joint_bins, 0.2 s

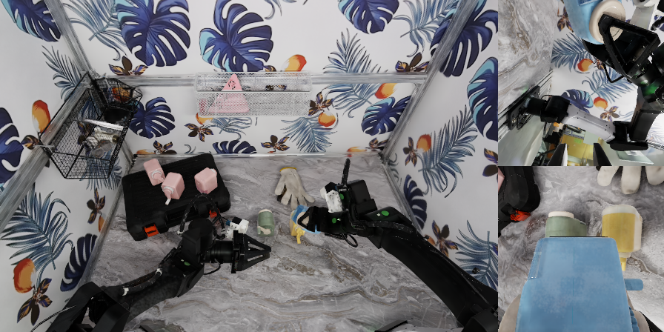R joints 20 75 59 -39 -20 30, 301 -138 176, 40 50 -77, 4 -85 -53, 80. L joints -33 77 29 36 56 -93, 208 7 199, 2 -99 -12, 23 -12 97, 21. Camera -96 56 872, 67 -1 -74, -2 -100 0

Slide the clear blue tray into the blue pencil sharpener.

122 138 140 116 125 147 107 128 128 128 128 128 128 54
